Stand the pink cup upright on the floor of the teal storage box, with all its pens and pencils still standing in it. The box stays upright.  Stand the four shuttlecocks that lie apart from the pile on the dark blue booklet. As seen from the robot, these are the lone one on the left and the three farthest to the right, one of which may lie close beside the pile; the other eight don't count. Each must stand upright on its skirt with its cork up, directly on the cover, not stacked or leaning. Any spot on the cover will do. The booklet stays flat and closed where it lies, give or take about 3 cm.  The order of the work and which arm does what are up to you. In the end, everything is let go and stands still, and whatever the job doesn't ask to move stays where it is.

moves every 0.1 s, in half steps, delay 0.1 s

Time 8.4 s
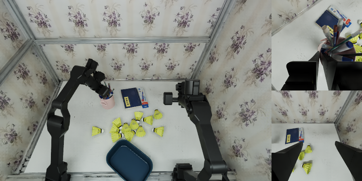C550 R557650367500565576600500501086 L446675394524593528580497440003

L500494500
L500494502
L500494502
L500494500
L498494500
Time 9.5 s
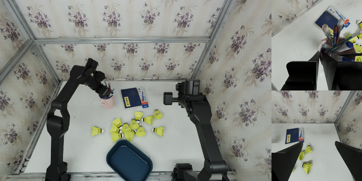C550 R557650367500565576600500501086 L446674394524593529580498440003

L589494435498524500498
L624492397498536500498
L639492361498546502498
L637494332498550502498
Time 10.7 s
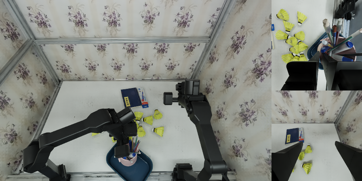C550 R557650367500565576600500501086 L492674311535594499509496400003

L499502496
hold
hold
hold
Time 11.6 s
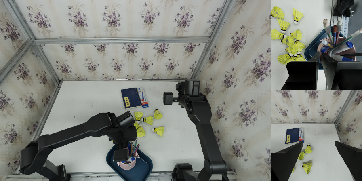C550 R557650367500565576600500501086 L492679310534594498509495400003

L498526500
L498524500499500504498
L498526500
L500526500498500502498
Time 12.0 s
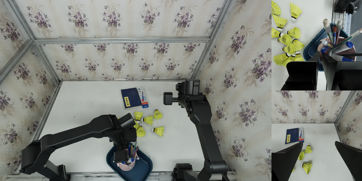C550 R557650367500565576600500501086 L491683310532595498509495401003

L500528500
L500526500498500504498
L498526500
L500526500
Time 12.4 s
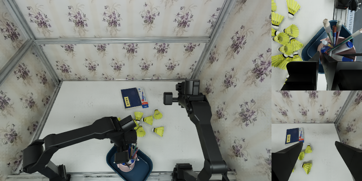C550 R557650367500565576600500501086 L491689310530595496509493401003

L500528500498500504498
L500524500
L498518500
L500514498
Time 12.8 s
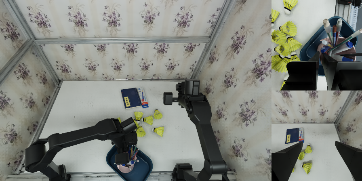C550 R557650367500565576600500501086 L491693310528596495509492401003

L502512500
L500508500
L500506500
L500504500500500500514
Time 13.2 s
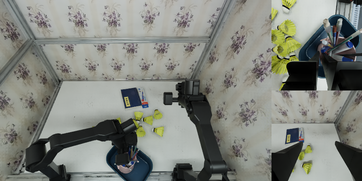C550 R557650367500565576600500501086 L491695310528596495509492401003

L500502500500500498512
L500502500500500498511
hold
L498484500
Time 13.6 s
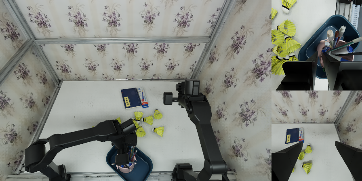C550 R557650367500565576600500501086 L491695310529595495509492401015

L494470501
L492448503502498500500
L490436501
L490424501500498500528
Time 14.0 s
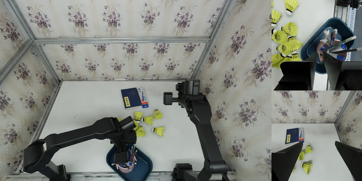C550 R557650367500565576600500501086 L490686310529596496509493401015

L492416501500498500528
L494414501500498500516
L496414499
L498424500
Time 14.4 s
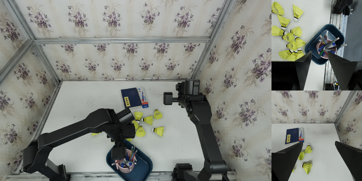C550 R557650367500565576600500501086 L489669310529596496510493401042

L500430502
L500460502
L500488502
hold
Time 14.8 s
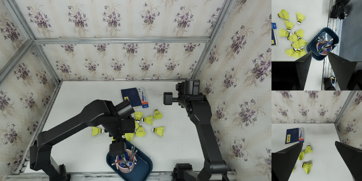C550 R557650367500565576600500501086 L489660310529596496510493401042

hold
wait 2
L493524523503496508500
L465578580506492529500
L419640641507490553500
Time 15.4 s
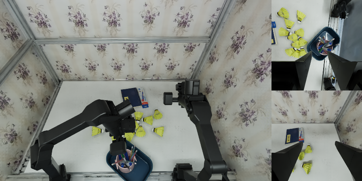C550 R557650367500565576600500501086 L487666316522597498513495401042

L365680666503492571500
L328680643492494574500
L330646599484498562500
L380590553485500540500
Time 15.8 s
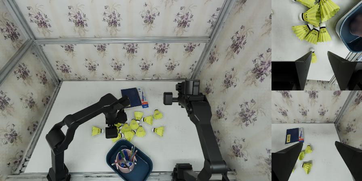C550 R557650367500565576600500501086 L456701345476597494518499402042

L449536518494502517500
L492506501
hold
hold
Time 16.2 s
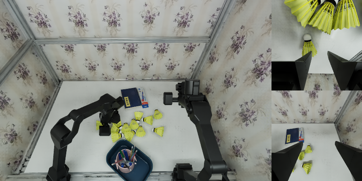C550 R557650367500565576600500501086 L450705346469595492517497401042

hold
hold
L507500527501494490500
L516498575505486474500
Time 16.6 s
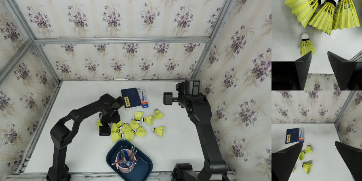C550 R557650367500565576600500501086 L450705348470595492518497402042

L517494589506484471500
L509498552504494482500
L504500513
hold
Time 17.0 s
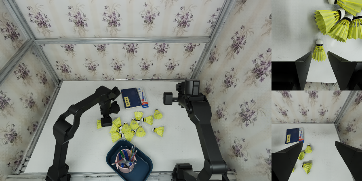C550 R557650367500565576600500501086 L452705359484598492524496403042

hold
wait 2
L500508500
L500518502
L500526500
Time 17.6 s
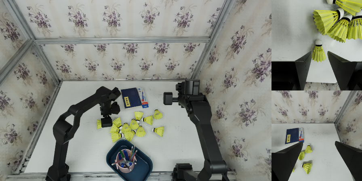C550 R557650367500565576600500501086 L452707359484598493524497403042

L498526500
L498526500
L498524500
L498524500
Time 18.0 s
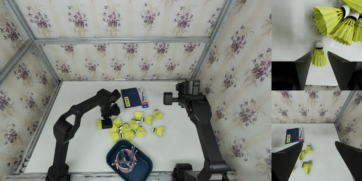C550 R557650367500565576600500501086 L452711359484598493524497403042

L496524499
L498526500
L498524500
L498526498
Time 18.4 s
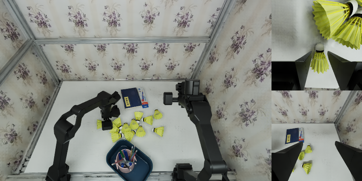C550 R557650367500565576600500501086 L451716359484598493524497403042

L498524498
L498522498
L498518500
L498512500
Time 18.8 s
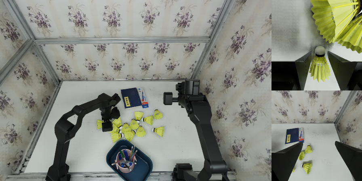C550 R557650367500565576600500501086 L451720359484598493524497403042

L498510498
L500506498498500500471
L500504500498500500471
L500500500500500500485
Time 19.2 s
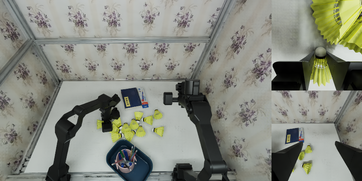C550 R557650367500565576600500501086 L451721359484598493524497403021

L500500500500500500493
L500502498500500500493
L500502498498500500493
L502488500
L504474501
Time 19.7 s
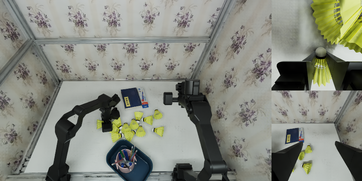C550 R557650367500565576600500501086 L451720359484598493524497403021

L504456501507496493490
L506446501512494487490
L506442503519490480490
L503442504521486475490
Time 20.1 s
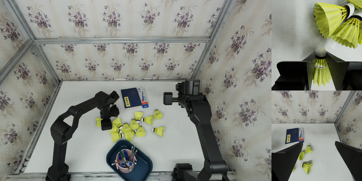C550 R557650367500565576600500501086 L452710359491600499527501404021

L502466502514492482490
L500488500505498495490
hold
hold
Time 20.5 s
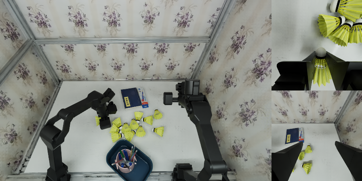C550 R557650367500565576600500501086 L452706359499600505532505405021

hold
hold
L505502509502496496490
L518504529507488489490
L537504557515476478490
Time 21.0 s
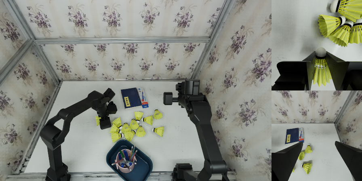C550 R557650367500565576600500501086 L453706362501600507534506406021

L552502583521466466490
L561498605526458457490
L565490617527456451490
L565480621525456447490
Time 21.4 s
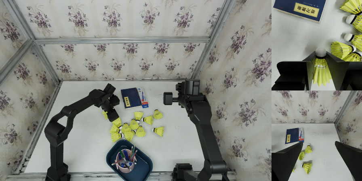C550 R557650367500565576600500501086 L464706381523594527561508421021

L561468621524460443490
L552464612522464442490
L542462596517470448490
L534464577514478455490
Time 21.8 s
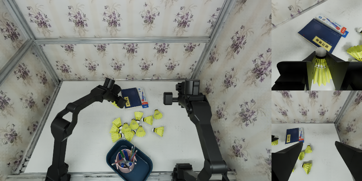C550 R557650367500565576600500501086 L475699406547573550580489442021

L525468558511486465490
L514480534507492479490
L504492513501496490490
hold
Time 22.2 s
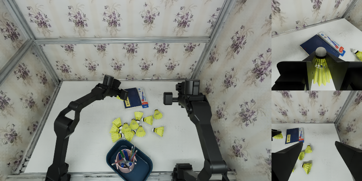C550 R557650367500565576600500501086 L478696412553564556582480446021

hold
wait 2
L507500507513502496490
L508502515525500491490
L510504517530500488490
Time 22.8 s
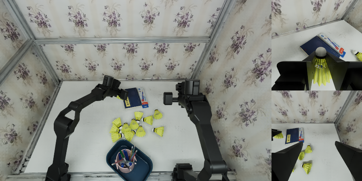C550 R557650367500565576600500501086 L479697413555558560581482444021

L510502517530500488490
L510502517530500488490
L510508515530500490490
L508510513528500487490
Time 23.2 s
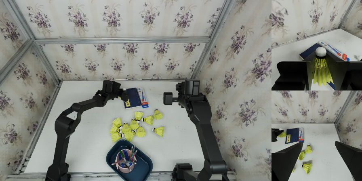C550 R557650367500565576600500501086 L481697417559539570579487440021

L508508513530500488490
L508510513530500488490
L508514513530500488490
L507514511528500487490
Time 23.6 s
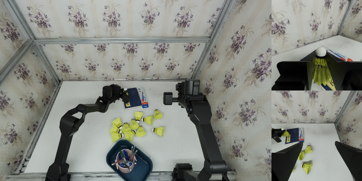C550 R557650367500565576600500501086 L483699419562518576578493438021

L503516508528500487490
L503516508530500488490
L503516506530500488490
L501514504517498492490
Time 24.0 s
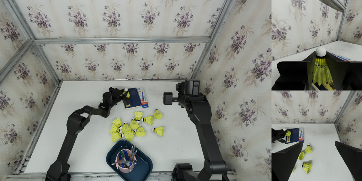C550 R557650367500565576600500501086 L483702421563497578578499437021

L502514502506500497490
L502510502
L500510500
L500508500
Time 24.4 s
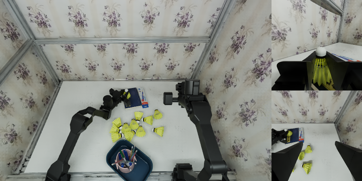C550 R557650367500565576600500501086 L484704421562493578578500437021

L500508500
L500508500498500502522
L498508500498500502522
L498508500498500502516
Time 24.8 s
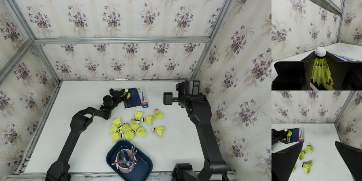C550 R557650367500565576600500501086 L484705421563494578578500437046

L498504500
L491488491
L482476482500498500500
L467460472496494501500
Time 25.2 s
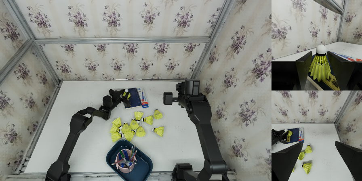C550 R557650367500565576600500501086 L481702419562495578578499438041

L456452464492492503500
L447446459487490504500
L443444456485490506500
L441442456485488508500
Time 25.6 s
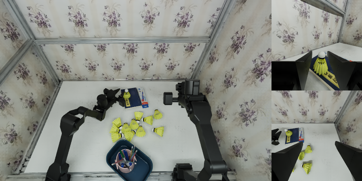C550 R557650367500565576600500501086 L473692412558502582582498442041

L439442456485488508500
L439444456483488508500
L437444456483488506500
L437444456483486508500
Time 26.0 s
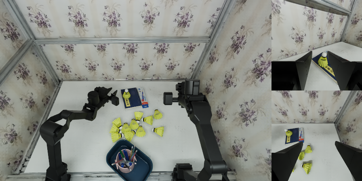C550 R557650367500565576600500501086 L461680403551514585586496449041

L437444456485486508500
L437442456483486506500
L439444456483486506500
L437444456483486508500
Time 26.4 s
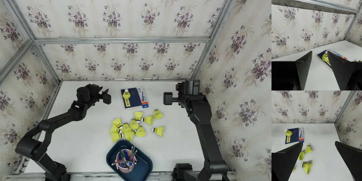C550 R557650367500565576600500501086 L447666394540528587591495460041

L435442455485486508500
L441446458483486506500
L447452461483486506500
L471472478491492505500
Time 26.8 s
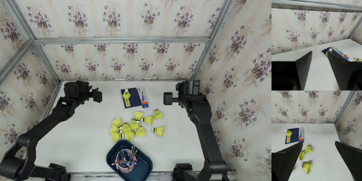C550 R557650367500565576600500501086 L437657387531538587595496468041

L491492493
hold
hold
hold
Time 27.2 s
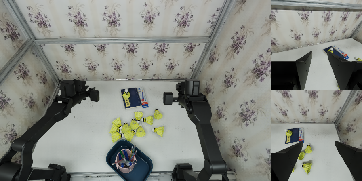C550 R557650368500566575600500501086 L435655386530539587595496469041

R496504503498498498500
R487518510491492493500
R471534518480482485500
R454550524471472476500
R440568528464464469500
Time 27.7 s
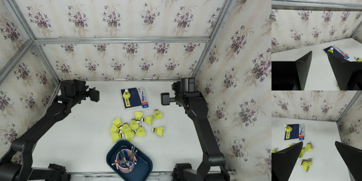C550 R552656370498574567599491513086 L435655386530539587595496469041

R428582527459456462500
R421592522455450460500
R416598513451444455500
R411600503451440455500
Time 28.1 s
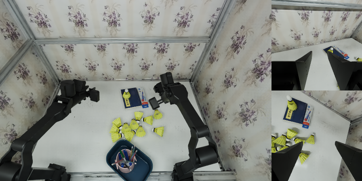C550 R537674375502591540583476551086 L435655386530539587595496469041

R412600491453436456500
R417598483455438458500
R426590476459440460500
R437580474464446465500
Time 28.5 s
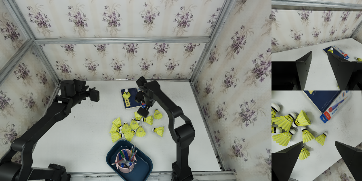C550 R519695370521597512539481590086 L435655386530539587595496469041

R449564473470456470500
R464548479479466477500
R479526487488480486500
R493510495495492495500
